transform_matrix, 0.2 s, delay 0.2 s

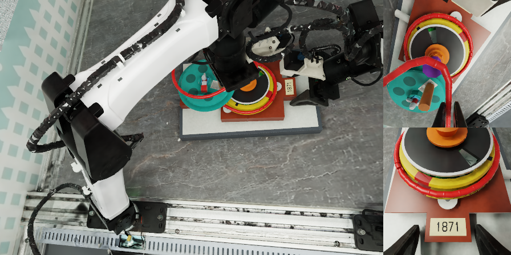R 317 -94 50, -3 71 -71, 100 3 -2, 71. L 277 43 170, 0 -1 -100, -88 -48 0, 6. Camera -1 3 712, 31 21 -93, 7 -98 -20
right matrix: -0.009 0.999 -0.031 0.317 0.706 0.029 0.708 -0.094 0.708 -0.016 -0.706 0.050; gripper: 0.071
left matrix: 0.484 -0.875 0.000 0.277 -0.875 -0.484 -0.009 0.043 0.008 0.004 -1.000 0.170; gripper: 0.006

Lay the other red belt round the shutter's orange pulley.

right matrix: -0.022 0.999 -0.028 0.319 0.705 0.035 0.709 -0.136 0.709 -0.004 -0.705 0.060; gripper: 0.072
left matrix: 0.484 -0.875 0.009 0.277 -0.875 -0.484 -0.011 0.042 0.013 -0.002 -1.000 0.141; gripper: 0.000
